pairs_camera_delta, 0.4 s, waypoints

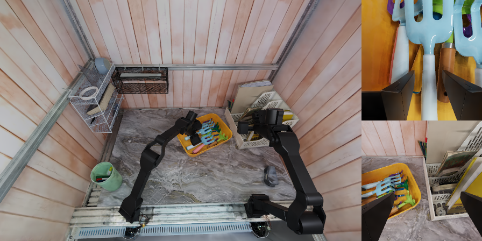R 361 17 761, -3 -22 98, 100 -3 3, 86. L 92 92 1015, 38 29 88, 41 80 -44, 37. Camera 892, 0 -63 -77

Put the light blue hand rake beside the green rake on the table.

R: position x=+0 y=+0 z=+0 | L: position x=+6 y=+4 z=+18 rotation rx=+0.0 ry=-0.6 rz=-0.1 grip=+1
